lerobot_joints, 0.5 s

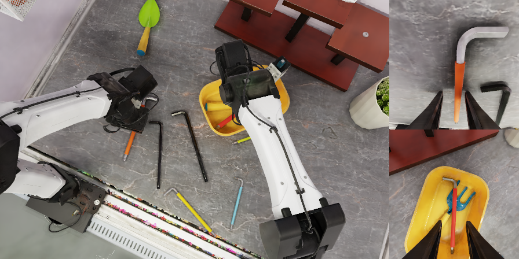R joints 39 130 119 -67 26 62, 425 -52 116, 41 -22 -89, -45 -89 1, 44. L joints -17 96 51 -47 0 -27, 241 230 14, -5 1 -100, 16 -99 -2, 42. Camera 161 -3 752, 19 8 -98, 42 -91 1
{"right_j1.pos": 38.9, "right_j2.pos": 130.4, "right_j3.pos": 119.2, "right_j4.pos": -66.9, "right_j5.pos": 25.8, "right_j6.pos": 62.2, "right_grip.pos": 48, "left_j1.pos": -17.3, "left_j2.pos": 95.8, "left_j3.pos": 50.6, "left_j4.pos": -46.6, "left_j5.pos": -0.3, "left_j6.pos": -27.2, "left_grip.pos": 45}

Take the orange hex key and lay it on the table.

{"right_j1.pos": 38.9, "right_j2.pos": 130.4, "right_j3.pos": 119.2, "right_j4.pos": -66.9, "right_j5.pos": 25.8, "right_j6.pos": 62.2, "right_grip.pos": 49, "left_j1.pos": -18.0, "left_j2.pos": 95.4, "left_j3.pos": 50.8, "left_j4.pos": -45.6, "left_j5.pos": -0.5, "left_j6.pos": -27.8, "left_grip.pos": 0}
